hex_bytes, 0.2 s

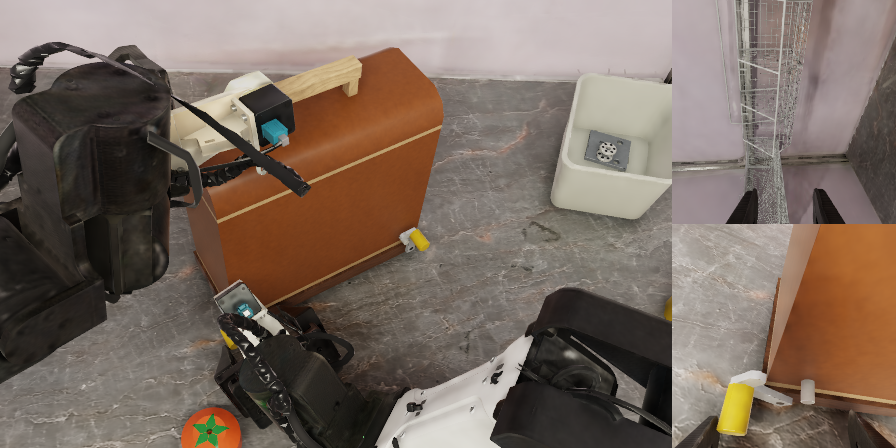R -59 643 318, -43 47 77, 80 -20 57, 70. L -144 346 390, -16 14 98, 9 99 -13, 30. Camera 681, 3 81 59, 100 -4 0

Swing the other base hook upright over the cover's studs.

8008018467F07E38013E8800800800800800800ABC
